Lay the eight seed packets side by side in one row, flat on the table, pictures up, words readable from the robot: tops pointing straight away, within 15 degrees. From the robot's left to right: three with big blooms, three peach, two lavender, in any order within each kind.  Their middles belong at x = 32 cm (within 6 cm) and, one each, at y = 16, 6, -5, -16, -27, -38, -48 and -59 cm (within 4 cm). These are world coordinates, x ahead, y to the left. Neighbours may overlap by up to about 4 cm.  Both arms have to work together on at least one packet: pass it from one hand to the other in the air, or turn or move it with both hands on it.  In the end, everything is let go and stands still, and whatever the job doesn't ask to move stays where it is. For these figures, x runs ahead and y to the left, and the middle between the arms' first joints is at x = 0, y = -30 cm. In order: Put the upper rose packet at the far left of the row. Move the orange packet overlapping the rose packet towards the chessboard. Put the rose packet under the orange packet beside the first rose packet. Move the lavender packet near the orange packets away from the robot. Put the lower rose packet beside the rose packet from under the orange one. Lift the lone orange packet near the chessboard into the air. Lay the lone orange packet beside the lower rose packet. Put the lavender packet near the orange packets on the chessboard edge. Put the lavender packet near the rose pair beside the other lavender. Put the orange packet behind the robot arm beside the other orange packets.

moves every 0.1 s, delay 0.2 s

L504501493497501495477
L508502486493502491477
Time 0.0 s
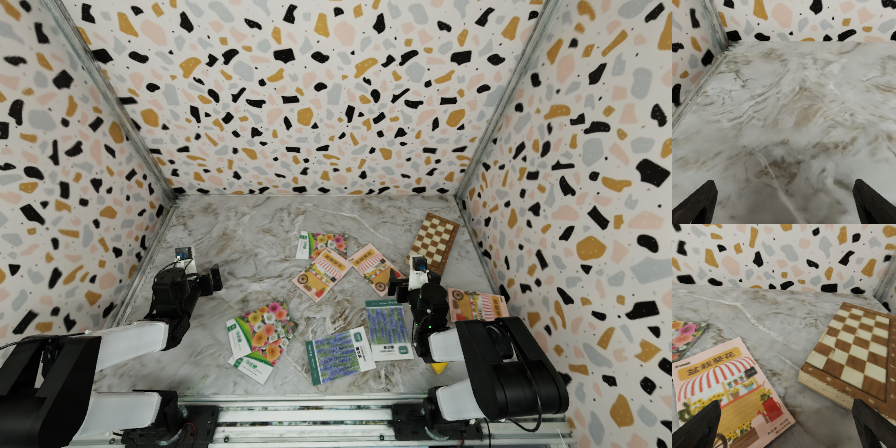C550 R557677358497529596600495504095 L403677359481543589598506518096

L513503478490503485465
L516504472487503481477
L519510468483504478465
L520513466481504477476
L521512466480504476488
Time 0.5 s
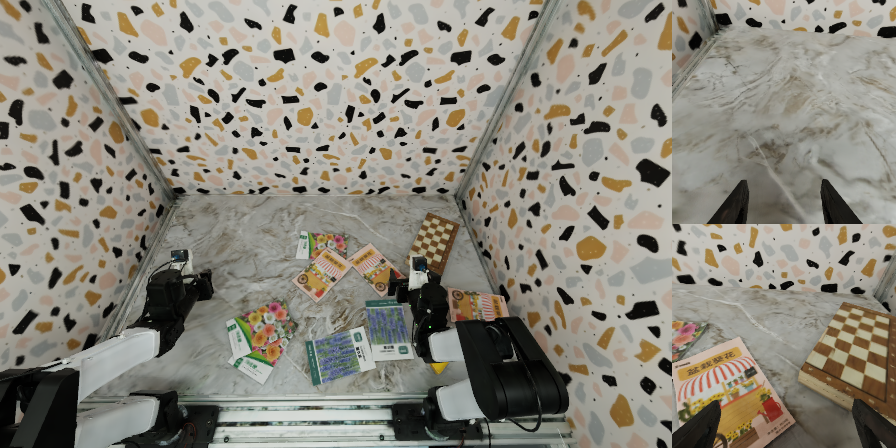C550 R557677358497529596600495504095 L407677351491552585599493515040

L522510466481504475500
L523509466481504475500
L524508465481505474500
L524506465481505474500
L525503465482505474500
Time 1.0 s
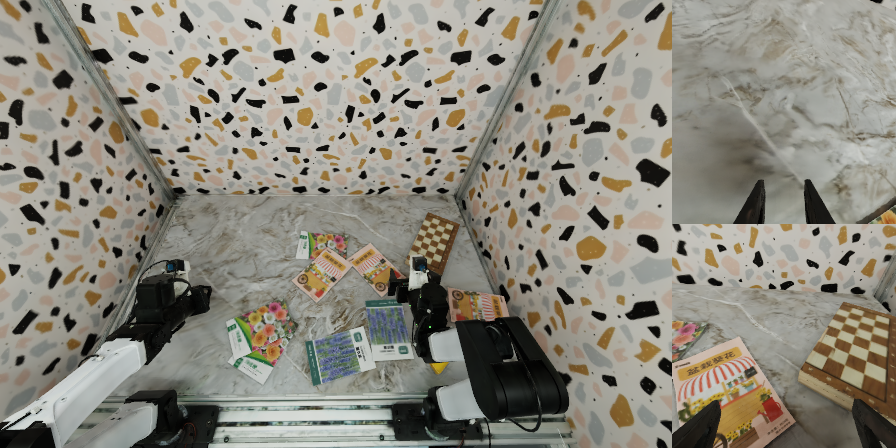C550 R557677358497529596600495504095 L412681341508567573595472515027

L526501465483506474500
L527500464483506474500
L526499465483506474500
L527498465484506474500
L527496466484506475500
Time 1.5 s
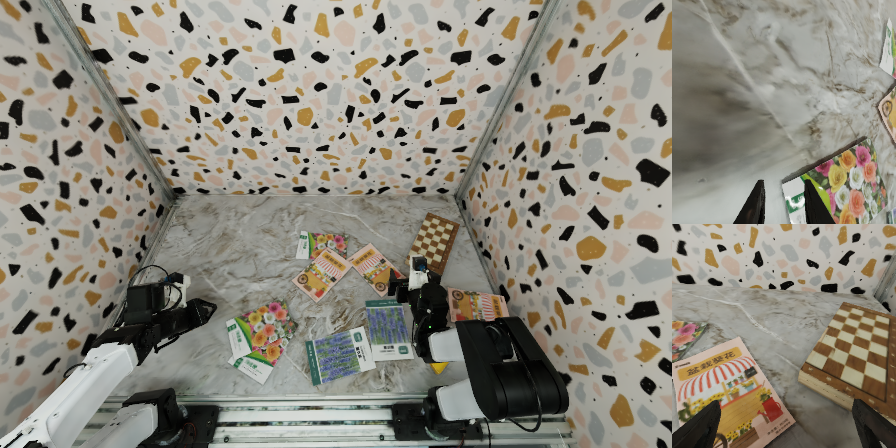C550 R557677358497529596600495504095 L419684328532576557584450520027

L526496468485506476500
L521495474489505481500
L518495478491505483500
L516495481493504485500
L515497482493504486500
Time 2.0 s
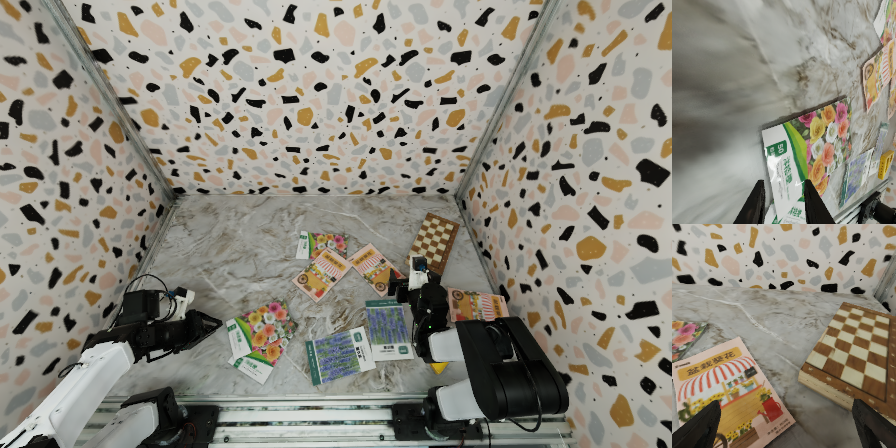C550 R557677358497529596600495504095 L426686318552574542570435528027

L513498485494504489500
L511501487495503491500
L510503488496503492500
L508504489496502493500
L507505490497502494500
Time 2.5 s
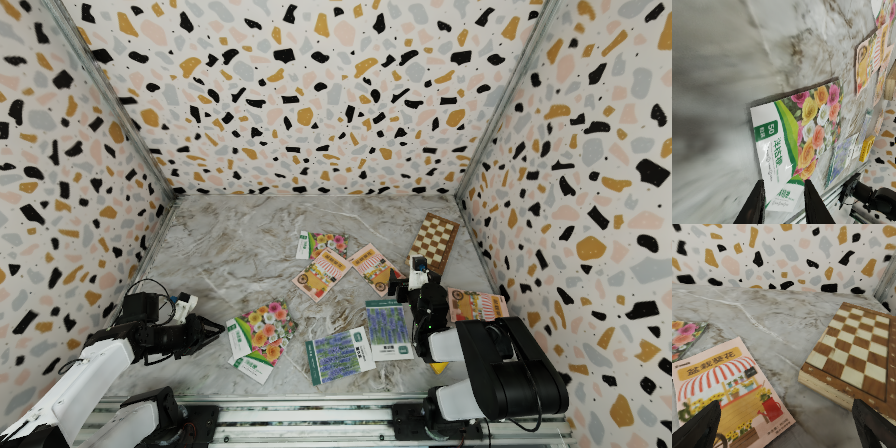C550 R557677358497529596600495504095 L429686314561570537564429530027

L506505493498501495500
L505503494499501495500
L505502496499501496500
L504500497500501496500
L505499497500501496500
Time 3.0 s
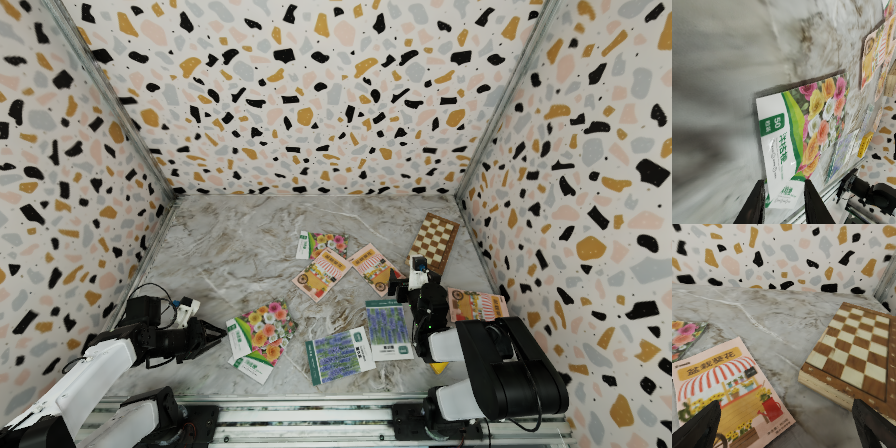C550 R557677358497529596600495504095 L430688312563570534562428532027

L505499496499501496500
L505499495499501496500
L504499496499501497500
L503500496
L502500497
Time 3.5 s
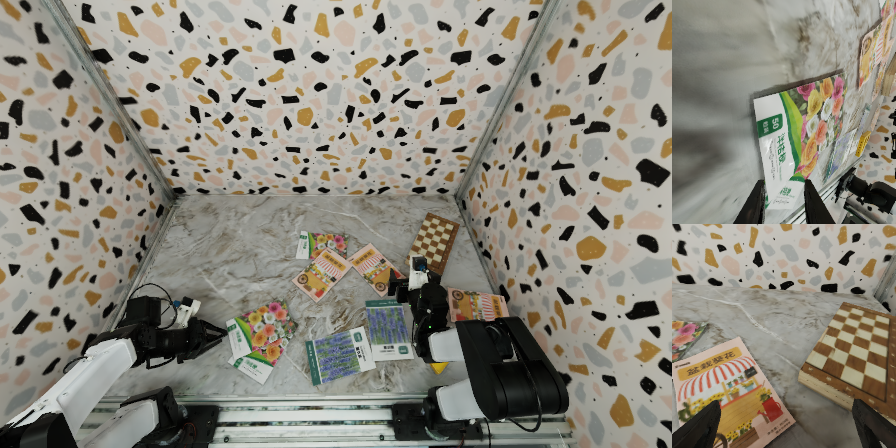C550 R557677358497529596600495504095 L430688312564568534561427531027

L501500498
hold
hold
hold
hold
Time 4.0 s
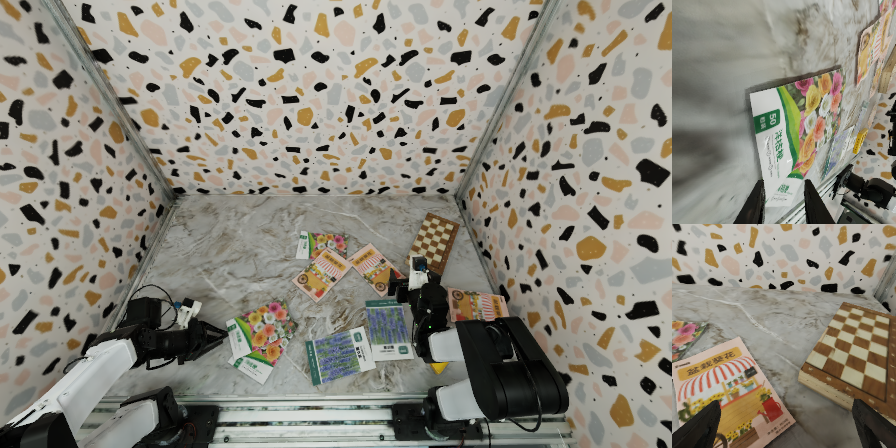C550 R557677358497529596600495504095 L431688312566568533560426531027

hold
L500503501500501500500
L501506502500502500500
L501505502
L500505503
L500506503503501501500
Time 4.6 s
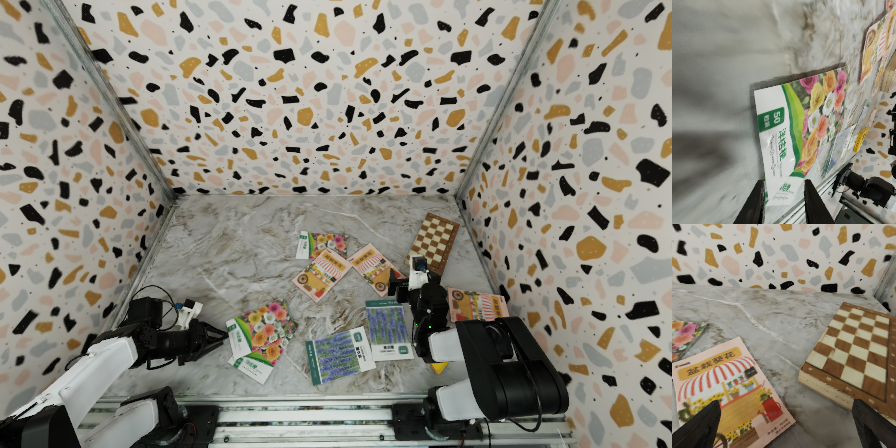C550 R557677358497529596600495504095 L431689311566568531560427533027

L500507502
L500508502
L500508504
L500508504
L500508504
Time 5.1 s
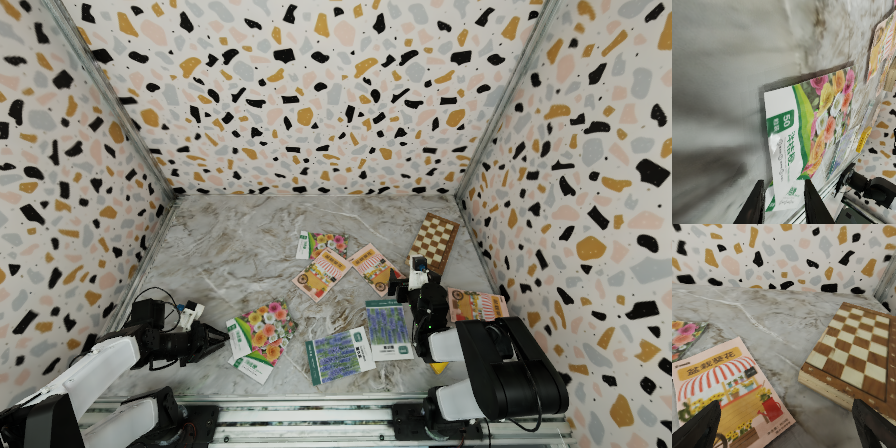C550 R557677358497529596600495504095 L431692311566568531560427532027

L500508504
L500507504
L500508504
L499508504
L499509503
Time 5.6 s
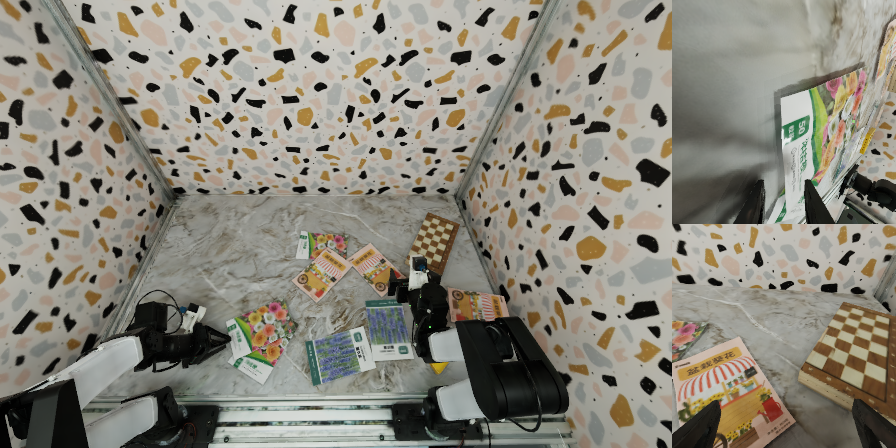C550 R557677358497529596600495504095 L432695311567568531560427532027

L500500500500500500500
L500500500500500500500
hold
hold
L503502503
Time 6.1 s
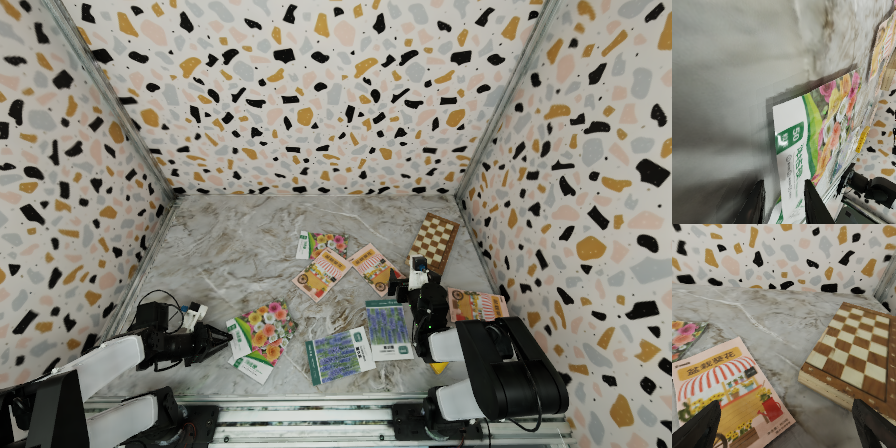C550 R557677358497529596600495504095 L432695312569565532558424530027

L507503505
L510504506
L510504507
L505507506499497502488
L501509505499497502488
L498511505500497503478
L499510506500498503484
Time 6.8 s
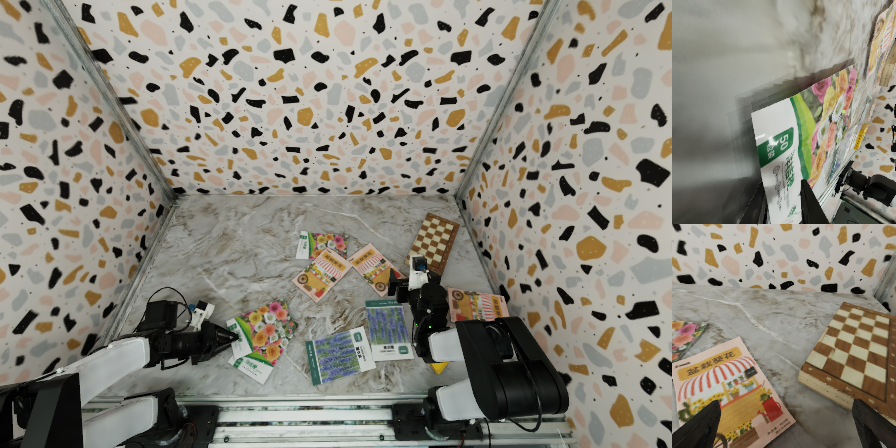C550 R557677358497529596600495504095 L437696313570564531557423529019

L498509504500498503493
L496512501498497505493
L494505499497497507495
L493498498497497507495
L493483498497497508495
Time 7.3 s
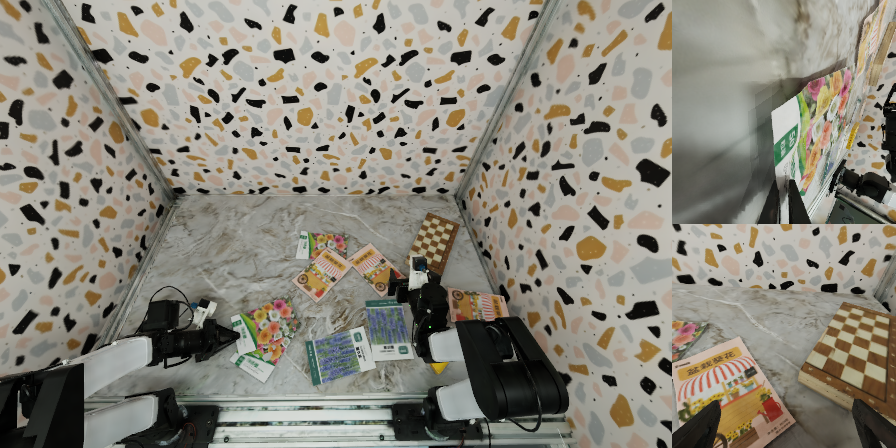C550 R557677358497529596600495504095 L438695315574559533553420526006

L492471499496497507500
L493462498495497507500
L495456497494498505500
L497471494493498503500
L499487492493498502498
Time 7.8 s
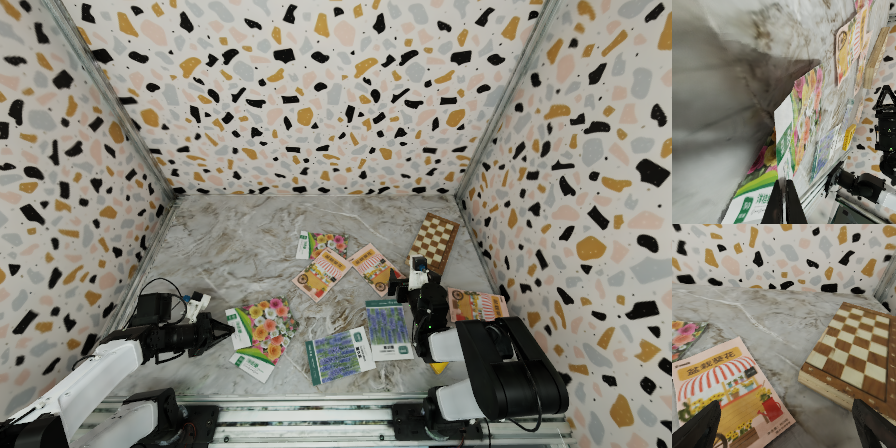C550 R557677358497529596600495504095 L437684316570562535557422525003

L499501492493499502498
L499502496496499502498
L499500500498499502498
L498499502
L498499503
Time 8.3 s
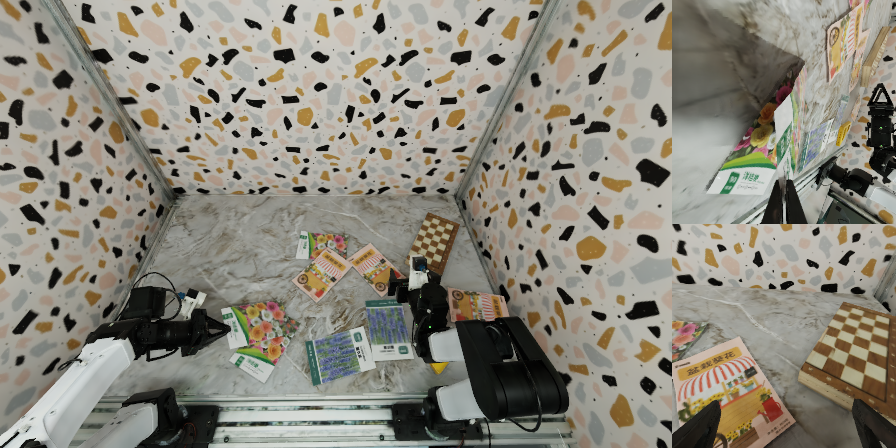C550 R557677358497529596600495504095 L437679314570564532557424530003

L498498503
L499497503
L500498503
L500498502
hold
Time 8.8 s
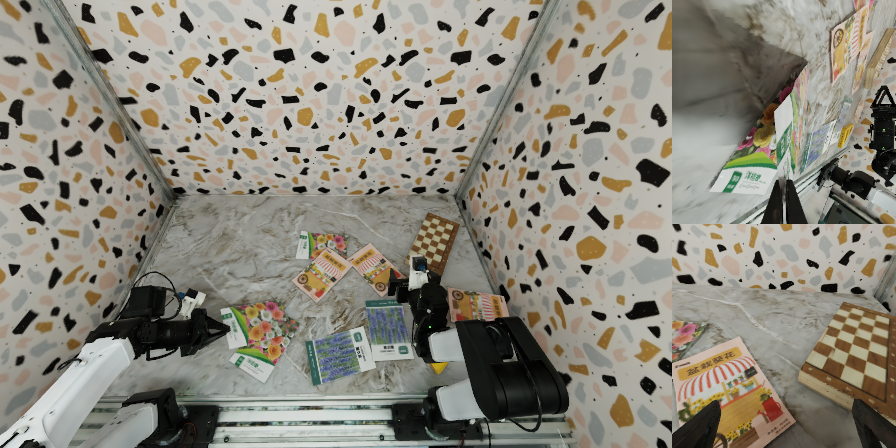C550 R557677358497529596600495504095 L436679314568566532558425531003

hold
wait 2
R488501499497499495477 L498493501501499500498
R476502497494498490477 L497485501
R465502496492497485467 L487482502501493500498
R464498498491498481479 L477484502501489500498
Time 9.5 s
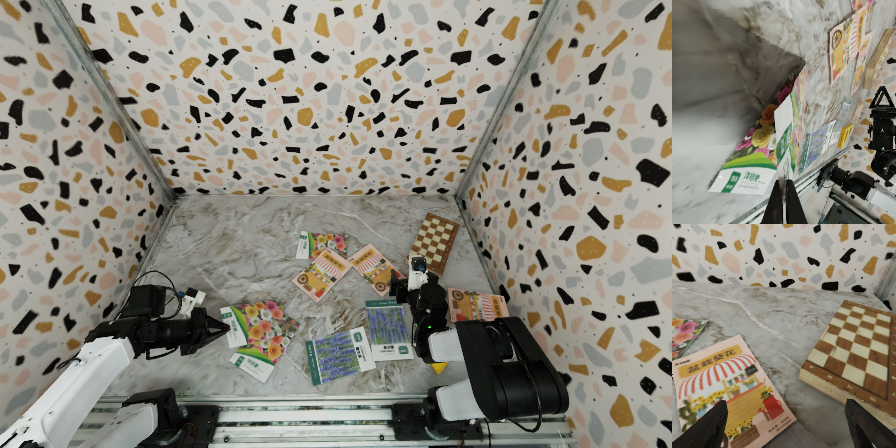C550 R555678358497531595600494506079 L436677314568566532558425531003

R468500499490500479469 L465492501500483499498
R471503497489502478479 L461498500500482499498
R484505496491504481488 L472500498500487498498
R485505496491504481494 L474499499502488498498
R483505496491503481495 L471498501503487498498
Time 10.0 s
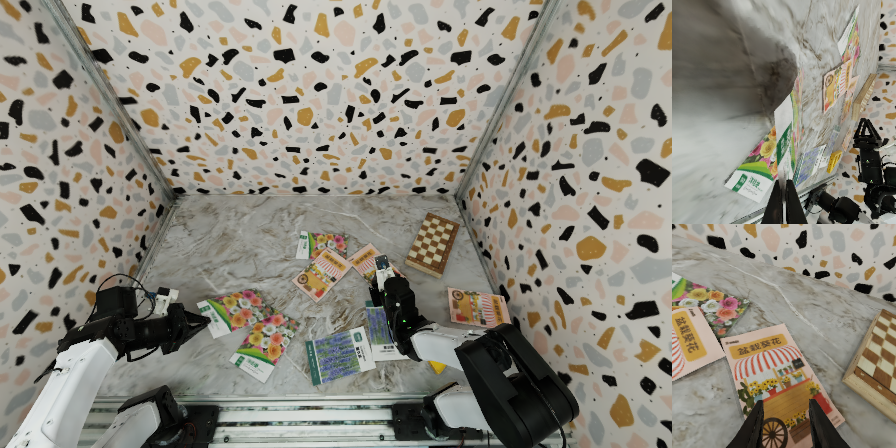C550 R536678356494542591595475517033 L423673317558566548551425543003

R483502498493502483500 L474497502503488498498
R479503497492501483500 L472498503503487498498
R479505496491502481500 L469497504504486497498
R481504497492502483500 L472497504504487497498
R479503496492501483500 L469497506505486498498
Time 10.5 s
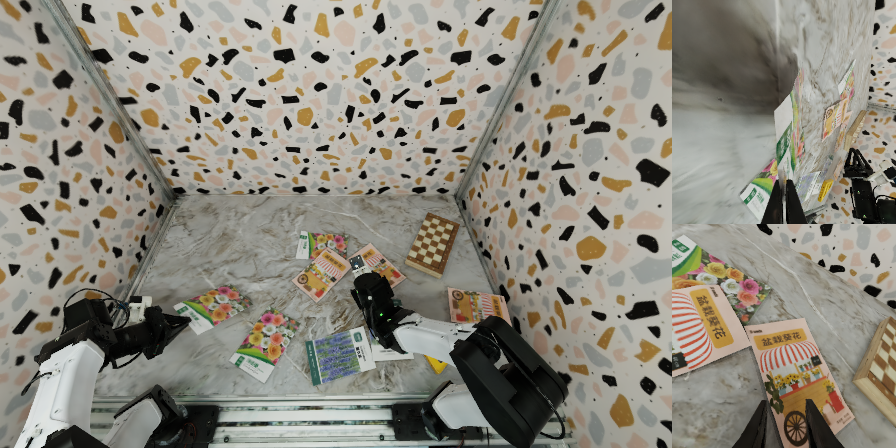C550 R526680354501551586588459523028 L410674318546566559541425552003

R480504495492502482500 L467496508506485499498
R483503495493502484500 L470496508505486499498
R479503495493502484500 L466496509505485499498
R480503494492502482500 L463496509505483499498
R482502495493502485500 L466496508505484499498
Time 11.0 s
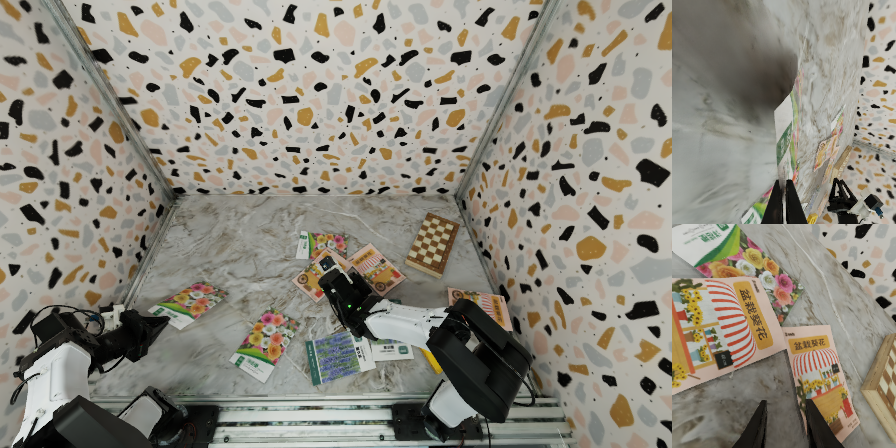C550 R514681353508558581577445532028 L396674318533565569527424559003

R480502494493501484500 L463496509505483500498
R481503493492502482500 L460496510505481500498
R484502494493502483500 L464498508504483499498
R479502492492501481500 L462501507503482500498
R479502491491500479500 L460504507503481500498
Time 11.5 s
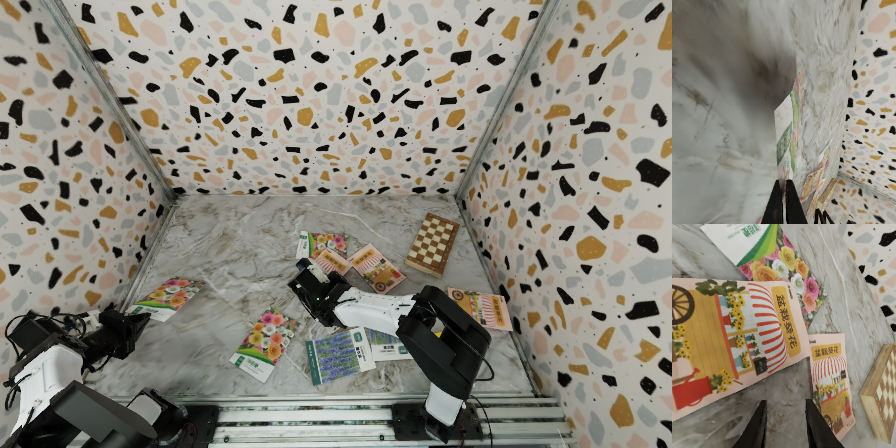C550 R499683352516564575565436541028 L381673321515562577512421560003

R471502492490500476500 L465510505502483500498
R470503489490499475500 L472515503502487500498
R476504487489499474500 L484519501501492500498
R482505487489499473500 L491520500500495500498
R493506489492500477500 L495516499500497501498
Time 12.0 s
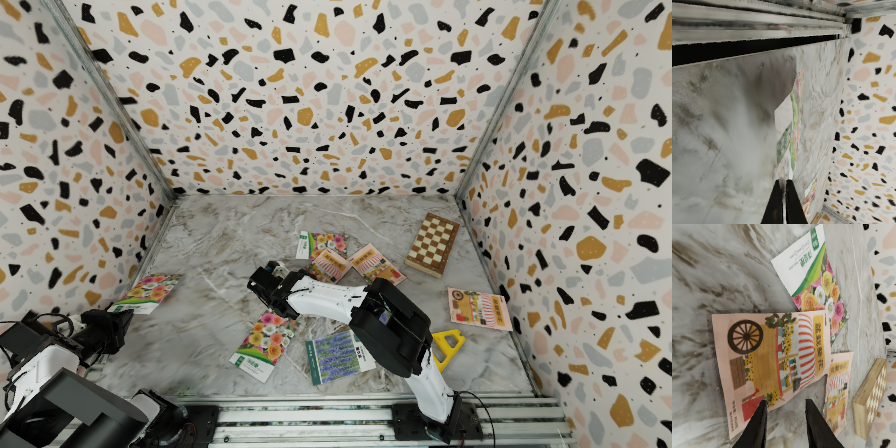C550 R482684350526568568549430552028 L370676323502560580501420560003

R502507490494500481500 L497514499
R513506491497501485500 L499511499
R513504495499501489500 L500510498
R509501498501501492500 L500515496
R506500499502501494500 L501522494
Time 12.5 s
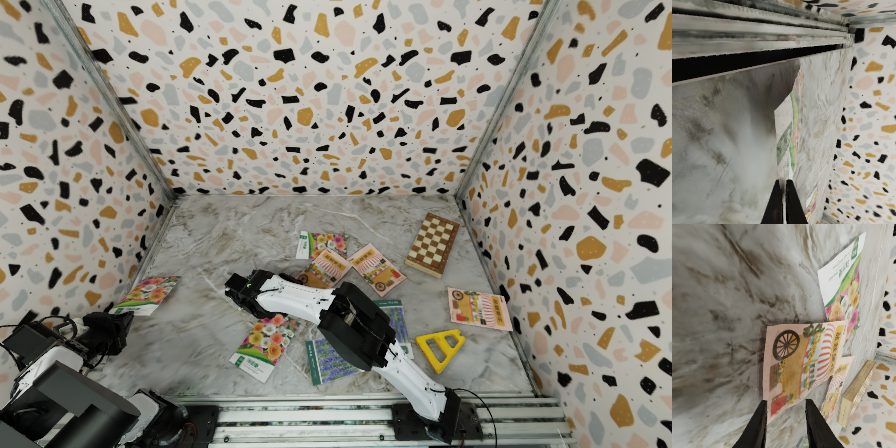C550 R478688348535569563537428559028 L368678323500560580501420560003

R506500499502501495500 L502528492500499499514
R505499500502501495500 L502529492500500500508
R505498500502501495500 L501526494501501502506
R505498500502501495500 L500523496502502503500
R504498500502501496500 L501519497503502503500
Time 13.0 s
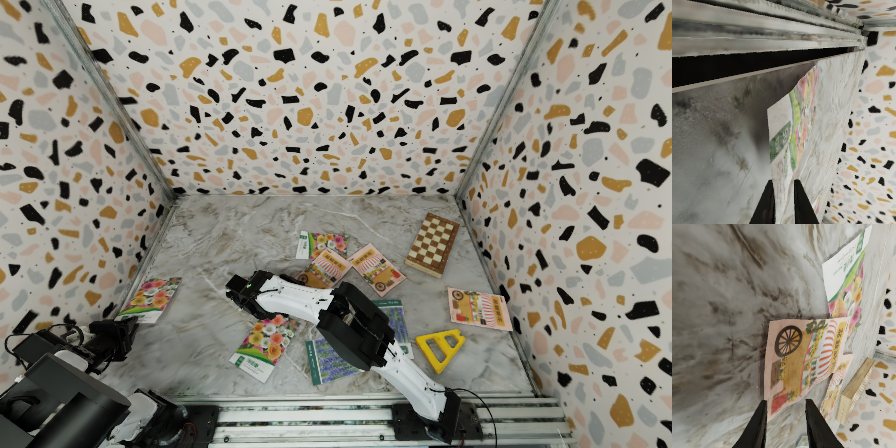C550 R478689348537569562536428559028 L369686321500561579497421561012

R503498499501500497500 L501516499503502503500
R501498500 L502509500503502503500
L502505500503502503500
L503502500503502502500
L505503499502502501500
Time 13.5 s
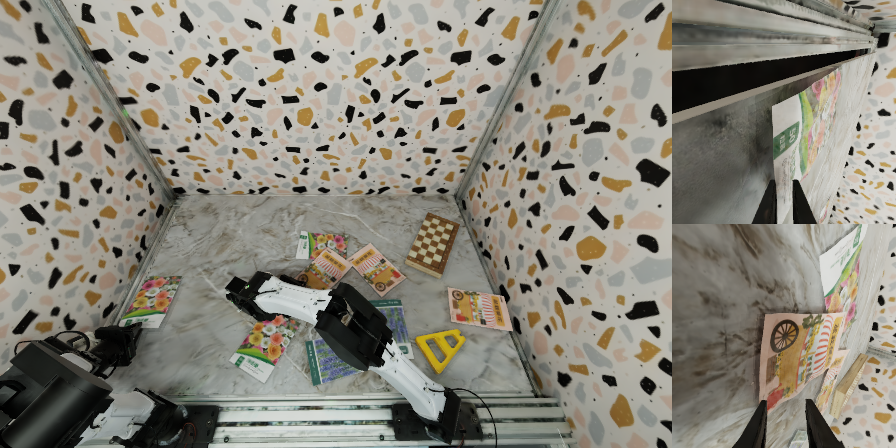C550 R480688348540566563533425558028 L368693320499562579498421562011

L506504498
L507503493
L506501488
L504493483
L506487481
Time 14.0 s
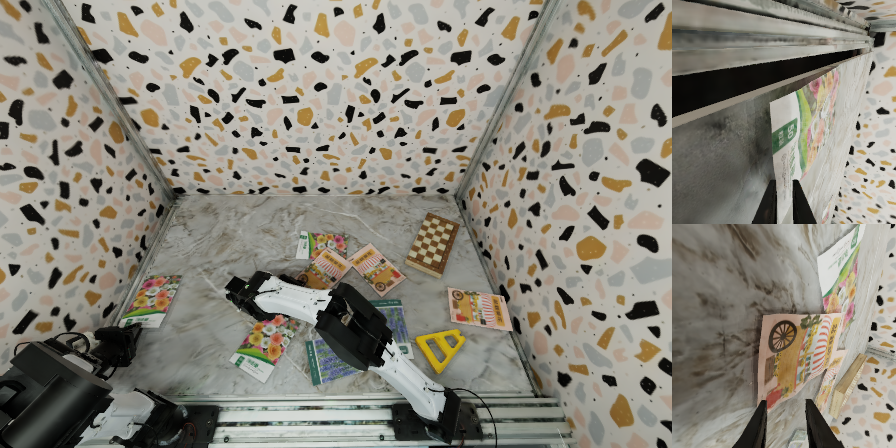C550 R480688348540566563533425557028 L367693319498560580499420560011

L507487486
L506484491501503500500
L506484495501504499500
L504482496501503499500
L503483497
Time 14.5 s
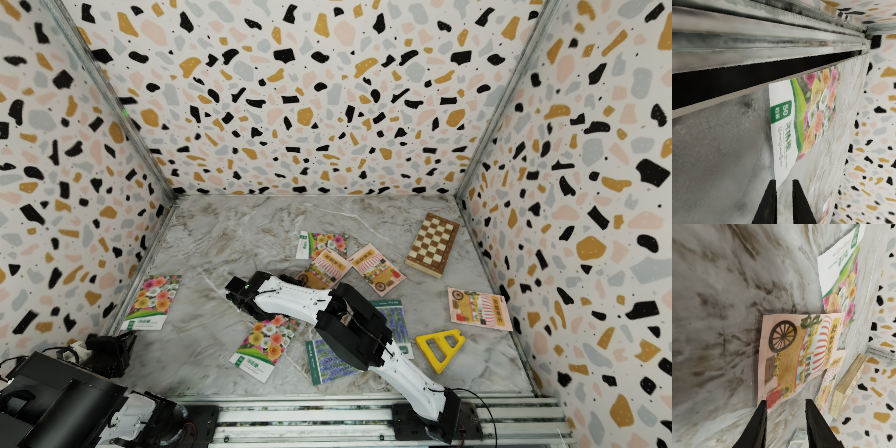C550 R480688348540566563533425557028 L368690313497560580499420560011

L504485497
L504488497
L503487498501501499508
L502486499501501499508
L502486499501501500505
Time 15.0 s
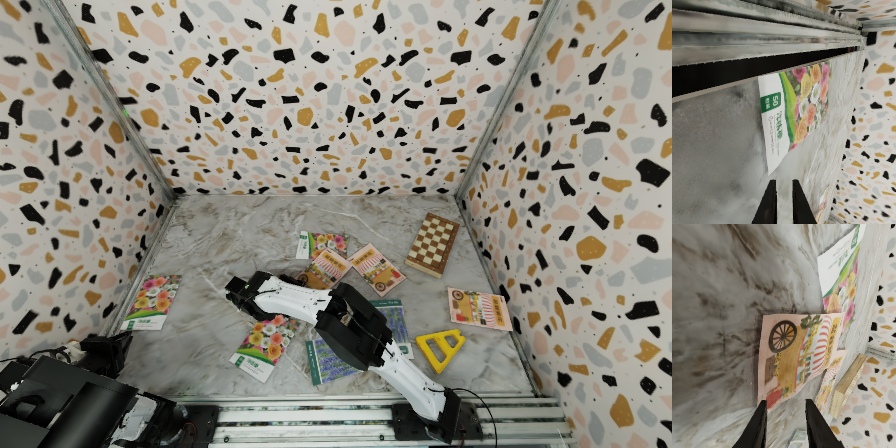C550 R480688348540566563533425557028 L368686312499560580500420560014

L501488500
L501491500
L501493501
L500493501
L500493501
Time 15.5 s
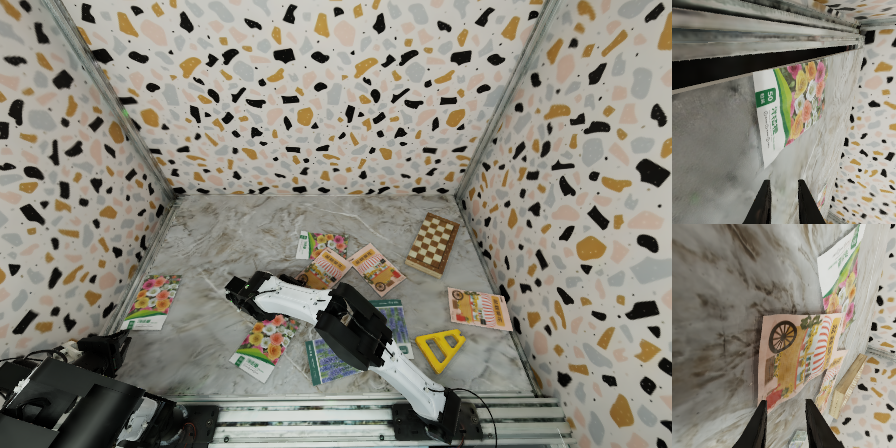C550 R479688348540566563533425557028 L369684311499561580500420561019

L499493501
L499494501
L500496501
hold
hold
